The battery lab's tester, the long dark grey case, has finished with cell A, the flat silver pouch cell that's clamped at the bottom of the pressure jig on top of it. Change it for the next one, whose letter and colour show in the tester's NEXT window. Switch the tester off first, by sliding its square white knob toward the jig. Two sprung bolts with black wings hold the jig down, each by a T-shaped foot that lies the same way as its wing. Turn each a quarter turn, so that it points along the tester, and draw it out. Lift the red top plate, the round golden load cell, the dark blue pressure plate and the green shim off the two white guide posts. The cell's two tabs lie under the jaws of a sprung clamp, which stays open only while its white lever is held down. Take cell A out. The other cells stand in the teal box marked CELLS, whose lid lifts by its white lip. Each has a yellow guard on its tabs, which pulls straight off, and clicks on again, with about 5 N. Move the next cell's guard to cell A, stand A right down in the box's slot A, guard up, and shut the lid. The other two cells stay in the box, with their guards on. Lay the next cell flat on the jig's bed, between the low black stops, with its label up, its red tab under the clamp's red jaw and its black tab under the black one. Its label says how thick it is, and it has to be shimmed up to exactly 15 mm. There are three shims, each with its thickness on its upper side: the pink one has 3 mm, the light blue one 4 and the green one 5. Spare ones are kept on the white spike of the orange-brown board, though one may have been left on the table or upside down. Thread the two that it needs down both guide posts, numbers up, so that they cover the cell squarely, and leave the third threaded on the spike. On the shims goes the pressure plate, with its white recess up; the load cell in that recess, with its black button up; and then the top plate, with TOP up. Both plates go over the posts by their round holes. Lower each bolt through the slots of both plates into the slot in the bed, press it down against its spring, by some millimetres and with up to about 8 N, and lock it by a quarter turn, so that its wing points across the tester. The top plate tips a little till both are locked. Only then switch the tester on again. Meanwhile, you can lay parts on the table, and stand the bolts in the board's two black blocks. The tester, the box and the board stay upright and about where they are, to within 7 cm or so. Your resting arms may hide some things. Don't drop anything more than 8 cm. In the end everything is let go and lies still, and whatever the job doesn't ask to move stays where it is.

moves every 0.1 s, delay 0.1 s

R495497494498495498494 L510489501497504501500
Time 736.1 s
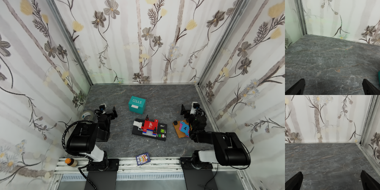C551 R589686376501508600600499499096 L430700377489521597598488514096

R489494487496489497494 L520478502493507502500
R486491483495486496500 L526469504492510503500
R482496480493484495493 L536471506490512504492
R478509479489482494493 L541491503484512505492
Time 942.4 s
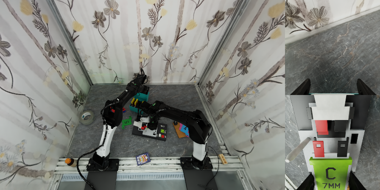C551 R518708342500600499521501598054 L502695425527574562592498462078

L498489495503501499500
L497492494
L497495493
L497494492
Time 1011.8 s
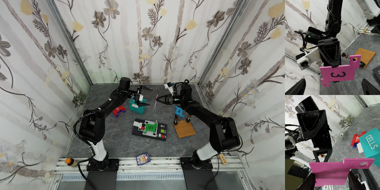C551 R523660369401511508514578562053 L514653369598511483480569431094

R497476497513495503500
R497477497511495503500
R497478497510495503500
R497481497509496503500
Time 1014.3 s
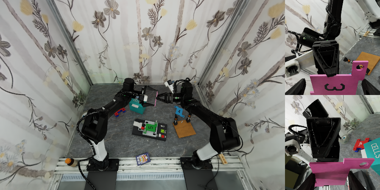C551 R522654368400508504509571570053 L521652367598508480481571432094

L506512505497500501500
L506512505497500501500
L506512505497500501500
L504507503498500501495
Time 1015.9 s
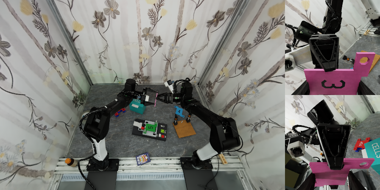C551 R522654368400508504508571570053 L523656369598508481481569430076

L499499497500501500507
L499499497
L499499497
L499499498
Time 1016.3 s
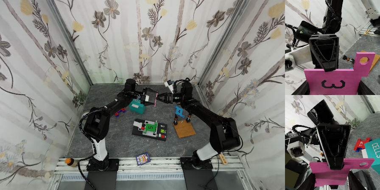C551 R522654368400508504508571570053 L523656369598509481480569430076

L499499498
L499499498
L499499498
L499499498
L499499498
L500499498
L500499498
L500499498
L500499498
R500500500500500500518 L500499498
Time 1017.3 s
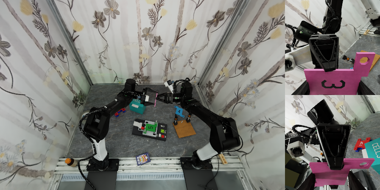C551 R522654368400508504508571570054 L523656369598509481480569430076

R500500500500500500518 L500499498
R500500500500500500512
L501502505
L501502505
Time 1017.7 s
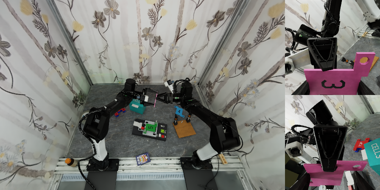C551 R522654368400508504509570570071 L523655368597508478479569430076

L501502505
L501502505
L501502504
L501502504
L501502504
R515499499 L501502504
R530498499 L501502503
R531498498499500499500 L501502502
R531496499497505495500 L489501502496495502500
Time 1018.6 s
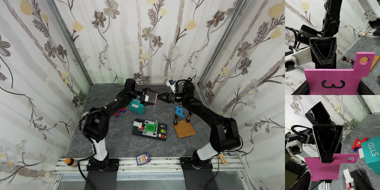C551 R529655370401509508512571569071 L523655368598508480480569430076

R527495501496509491500 L477501502492492505500
R529500505495513487500 L472500500488487508500
R532511509492516485500 L471496500487483509500
R532523510490518484500 L475501496485481511500
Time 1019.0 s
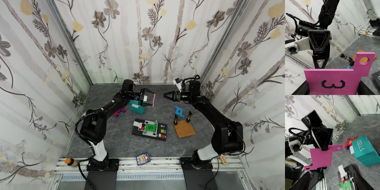C551 R537653372403516516523570567071 L518655368598512487483563424076

R531529509488519483500 L479508495482481512500
R530528509489520483500 L481514494480480513500
R530525510491520483500 L482517494480479513500
R530524511492520483500 L483519493480479513500
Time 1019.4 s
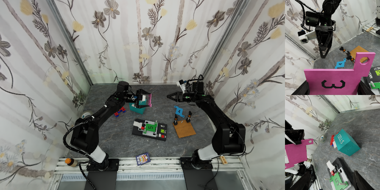C551 R546662376411534532546572552071 L512655365598521503492551414076

R531525512492520483500 L484518492480479513500
R531527512492521483500 L488519490480480513500
R531528511492521483500 L490520488480480513500
R530530510491522483500 L492522488480479512500
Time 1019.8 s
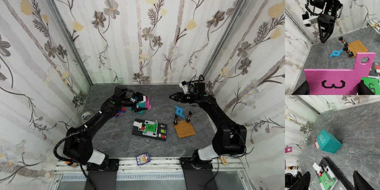C551 R554670381426551544566565537071 L507659361592534518505535406076

R530533509490522483500 L493523488481479512500
R530536508490523484500 L495523489481478513500
R530539508490523484500 L496522490481478513500
R527541507489523484500 L497522491482478513500
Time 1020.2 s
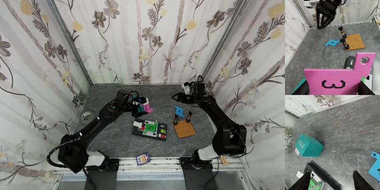C551 R565679385449567554584552515071 L506665355582551527522517404076

R525540509490523484500 L496521493482477513500
R524543510491523484500 L497519494483477512500
R525545510491524484500 L499515495484477512500
R524545509491524483500 L501511497486477511500
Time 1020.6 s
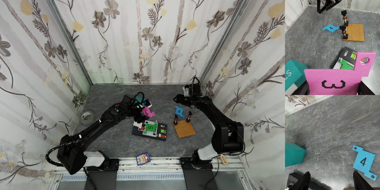C551 R570688386469577556592540496071 L506673351569565530536505407076

R523543509492524483500 L503511498486477511500
R522542508493524483500 L504516499484477512500
R521542506494524483500 L503519499483476513500
R519542505494525483500 L503519499484476513500
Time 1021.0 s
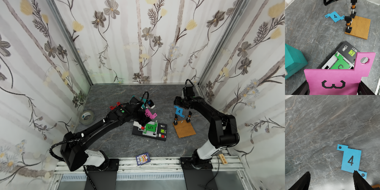C551 R575701388493585552594523476071 L508677347555577532554497416076

R518542503494525483500 L503519497484477513500
R515542502495524484500 L503519496484477513500
R514539504497522485500 L503519496484477513500
R511522506501516490500 L502521496484477513500
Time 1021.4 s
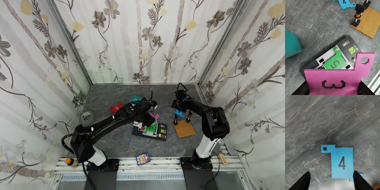C551 R578718387519590540589502455071 L512683345538589528572491431076

R509507507503511494500 L500522495483478514500
R507496507505507496500 L500523495483478514500
R505495506504505497500 L499523494483478515500
R504496505503504498500 L498524493482479515500
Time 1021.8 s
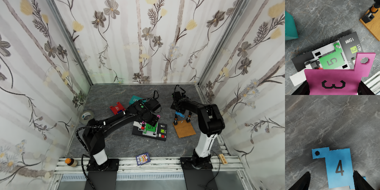C551 R579720388525588540586499450071 L514688344525595520584490447076

R503497503502503498500 L497524492482479515500
R502498503502503499500 L494524492482480515500
R501499502 L493522490483482514500
L492518490485485512500
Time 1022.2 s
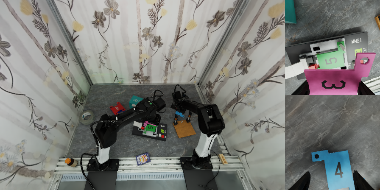C551 R580719389527587541585499447071 L515694344511599510594493466076

L492515491488489510500
L492514491490493508500
L492514493492495507500
L493515494493496506500
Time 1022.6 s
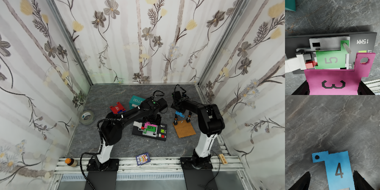C551 R580719389528587541584499446071 L515698343505600503597496478076

L494515495493497506500
L493515495494498506500
L493513495494499505500
L493511496495499505500
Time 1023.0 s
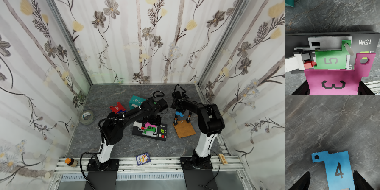C551 R580719389528587541584499446071 L515699343504600502598497480076

L493510496495499505500
L493510496495499505500
L493510496495500505500
L493510496495500505500
L493508496496500505500
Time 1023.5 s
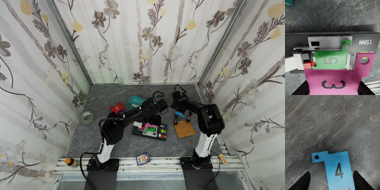C551 R580719389528587541584499446071 L515701343503600500598498480076

L494504497497500503500
L496500498
L498498499
hold
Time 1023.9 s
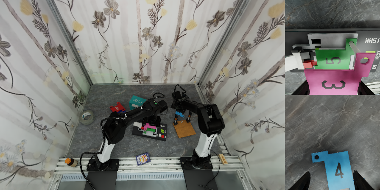C551 R580719389528587541584499446071 L514702341500600497598500480076

hold
hold
L501498501
L501498501
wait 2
L501498501
L501499501
L501501502
L501504503502499499500
L501504503
L501504502
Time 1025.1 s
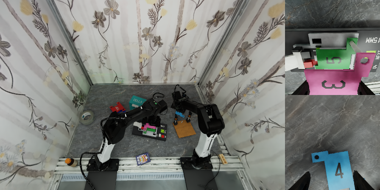C551 R580719389528587541584499446071 L514702342500600498598499480076

L499507500
L499510500
L499510500
L501509501
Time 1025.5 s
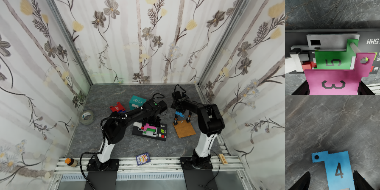C551 R580719389528587541584499446071 L514704342500600497598499480076

L500513501
L500516500
L501513500
L501512501
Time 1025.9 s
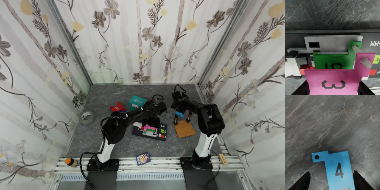C551 R580719389528587541584499446071 L514708342500600497598499480076

L501512501
L500513500
L500513500
L501513500
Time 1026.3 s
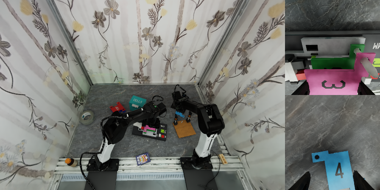C551 R580719389528587541584499446071 L514710342501600498598499480076

L500513500
L500514500
L500511500
L500509500
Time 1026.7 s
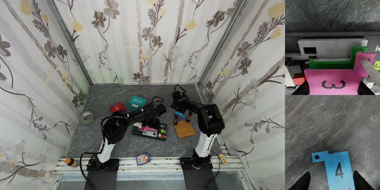C551 R580719389528587541584499446071 L514712342501600498598498480076

L500508500
L500508500
L500508500
L500507500
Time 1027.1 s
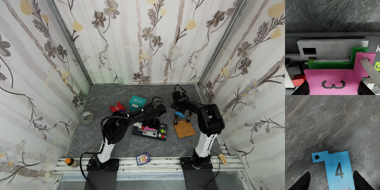C551 R580719389528587541584499446071 L514713342501600498598498481076

L500506500
L500504500
L500502500
hold
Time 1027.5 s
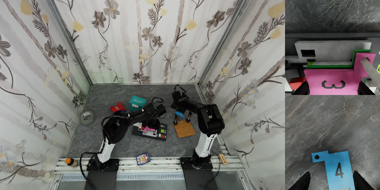C551 R580719389528587541584499446071 L514714342501600498598499481076

hold
hold
R504507497501492500500 L499500500500500500514
R507513495502485500500 L499500500500500500511
R509519492502484500500 L499500500500500500506
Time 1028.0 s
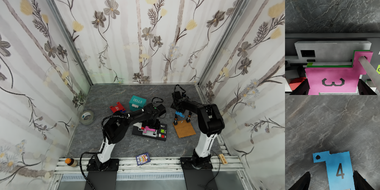C551 R580722389525587542587499451071 L514714342501600498598498481088

R509515493503486500500
R504505502506491501500 L498500499
R501504503506494501500
R501504499503497500500 L499485499
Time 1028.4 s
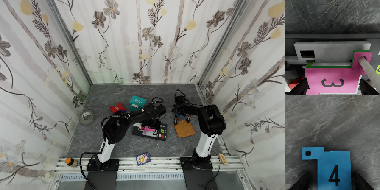C551 R581727387520586546592500461071 L514714342501600498598498481087

R502504497 L499469499
R503504495 L500469500
R503504494 L492465507501503499500
R503504494 L479465511500506500500
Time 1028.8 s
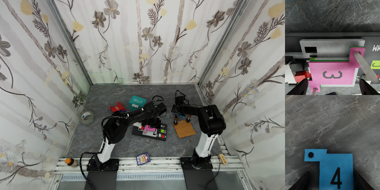C551 R581727388520586548592500462071 L514710342501600498598499481087

R503504494 L474464514500508500500
R503504494 L470464521502510498500
R503504493 L468469522502513497500
R503504493 L464475523502515498500
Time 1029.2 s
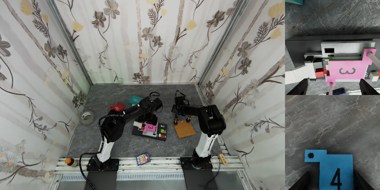C551 R581727388520585550593500462071 L505704349499600497597500476087

R503504493 L471481517502513498500
R502504493497500500494 L471485516502514499500
R502504493497500500494 L469486516502515499500
R501503494497500501488 L465487520502516499500
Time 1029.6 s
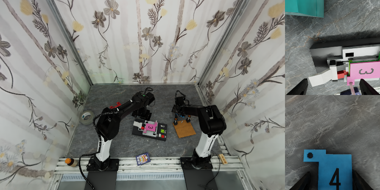C551 R582727388520584550593500462067 L496703355499600497595500469087

R500503495497500501488 L470487517502513498500
R499503495498500500488 L469487517502513498500
R498503496498500500488 L469488518502514498500
R498503497498500500488 L467488520502516498500
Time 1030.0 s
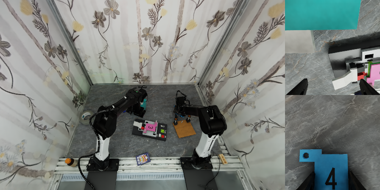C551 R583727387520585549592501462054 L486703362499600496592499461087

R499503497498500500494 L473488516502513499500
R499503497498500500494 L473489518502514499500
R500503497498500500494 L472490520502515499500
R500503497498500500504 L469491525503516498500
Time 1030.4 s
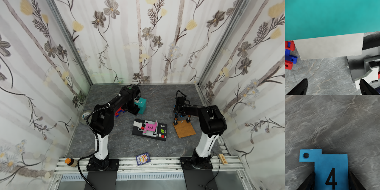C551 R583727387520585549592501462053 L476702368499600496588499452087

R500503497 L474493522502513498500
R500502498 L473498522501513499500
R500502498 L474501523501515499500
R500502498 L470501526501516499500
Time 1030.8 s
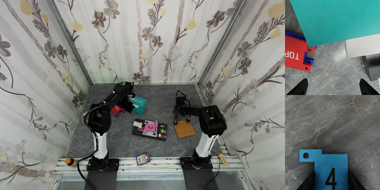C551 R583727387520585549592501462053 L465702375499600497582499443087

R500502499 L476499521501513499500
R500502498 L474500522502513499500
R500502499 L474501522501514499500
R500502499 L473503524501515499500
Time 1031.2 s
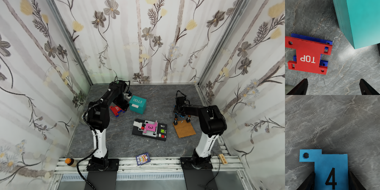C551 R583727387520585549592501462054 L455704382499600497576499435087

R500502499 L475503522501513499500
R500502499 L480506516501511500500
R500502499 L488506512501510500500
L493507511502509499500
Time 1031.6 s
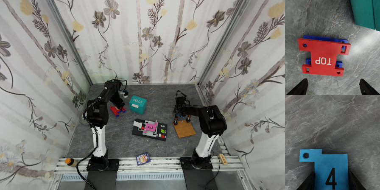C551 R583727387520585549592501461054 L446707387498600496571498430087

L495506512503508499500
L496505513503507499500
L495505511503505499500
L495506510502505499500
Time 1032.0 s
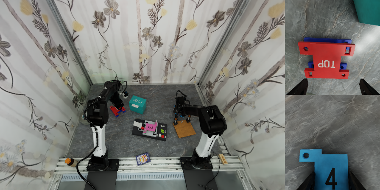C551 R583727387520585549592501461054 L445710388498600496567498426087

L495505510502504499500
L495505509502504499500
L496504508502504499500
L498501508502503499500
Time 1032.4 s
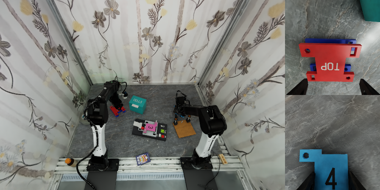C551 R583727387520585549592501461054 L444712389499600496565498424087

L500500506502502499500
L501500505
L501499505
L501499505
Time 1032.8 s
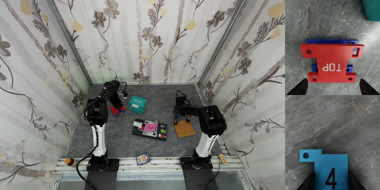C551 R583727387520585548592500461054 L443712390499600497565499424087

L501499504
L501499504
L500498503
L501498503
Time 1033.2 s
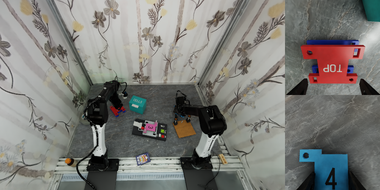C551 R583727387520585548592500461054 L443712391499600497564499423087

L501498502
L501498501
hold
hold
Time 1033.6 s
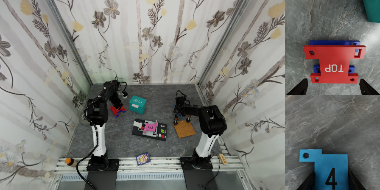C551 R583727387520585548592500461054 L443712391499600498564499423087

hold
R500489500 L501510501
R500476501 L502520501500500499500
R500462502500501500500 L502527501
R500449504502502500500 L501531498499500499500
R501437509506503500500 L501530499
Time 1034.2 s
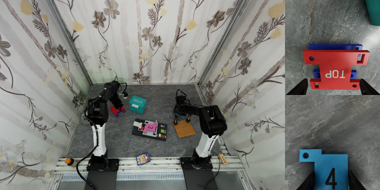C551 R583726384520589541592497461054 L444716392500600499564500423087

R500438518511503500500 L501521500
R498428528517504501500 L500516499
R498435532520503501500 L500511498
R498428534521504501500 L500512495
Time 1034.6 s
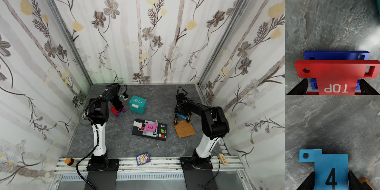C551 R583719379522593530591492460054 L444721393500600500563500423087

R498436534521503501500 L500510495
R498426535522504501500 L500513494
R499434535522503501500 L500511494
R499439534522503501500 L500510493
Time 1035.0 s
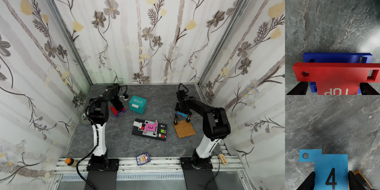C551 R583713379522593529591491459054 L444722393500600501563500423087

R500433529523504500500 L500512493
R501424524522504500500 L499514492
R501425527523504500500 L499513492
R501433530524503500500 L500511493
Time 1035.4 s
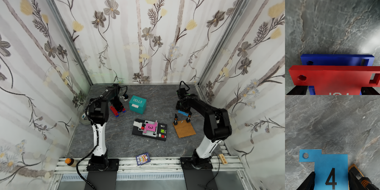C551 R583705379522593528590492458054 L444724392501600501563500423087

R502433525523504500500 L500511494
R502441524521504499500 L500510494
R502433515523505500500 L499510493
R503429505524505500500 L499509493
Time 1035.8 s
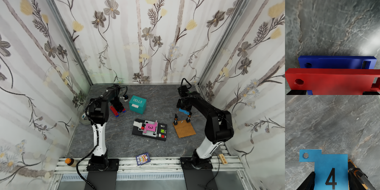C551 R583700377523594527590491457054 L444725393501600501563500423087

R505428495524506499500 L500508493
R506439487523506499500 L500508492
R506456480520506499500 L499508492
R507470475518507499500 L500506494
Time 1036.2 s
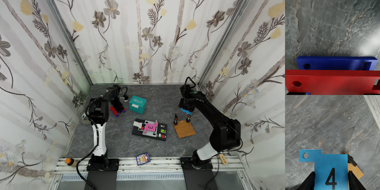C551 R583689369523592531589494454054 L444726392501600500563500423087

R506472491518506499500 L500503497
R505477496520506499500
R504484497521506499500
R504492490521506500500
